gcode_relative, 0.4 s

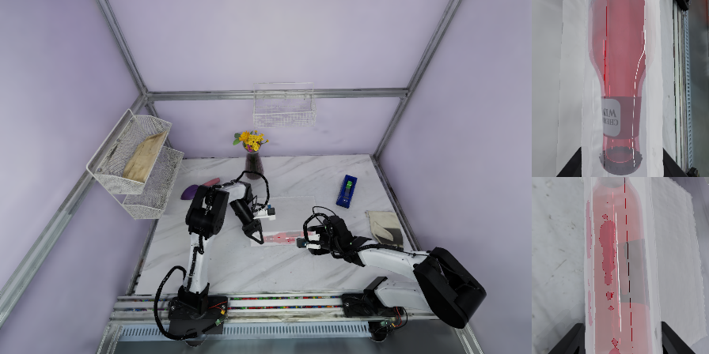R 239 -107 44, 48 52 -71, 83 0 56, 59. L 242 85 33, -60 -52 -60, -70 -2 71, 52. Camera -146 61 888, 65 0 -76, -2 -100 -1

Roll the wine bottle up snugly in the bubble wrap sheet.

T1 G91 G1 X-13.7 Y-3.0 Z-7.0 A-0.7 B7.4 C0.6 S41.1
T2 G91 G1 X-0.1 Y4.2 Z16.5 A0.2 B-1.6 C-0.2 S92.9
